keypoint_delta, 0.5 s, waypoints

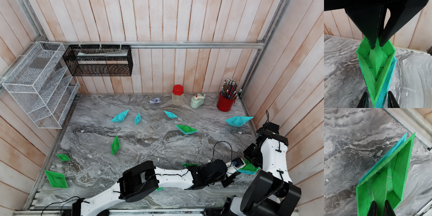R 411 793 345, 14 99 8, 59 -2 -80, 12. L 340 826 321, 89 35 28, 30 0 -95, 21. Camera 901, 0 76 65, 100 1 0

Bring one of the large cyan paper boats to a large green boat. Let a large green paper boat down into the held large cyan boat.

R501507498488501507502501490 L500500500498500505501500496
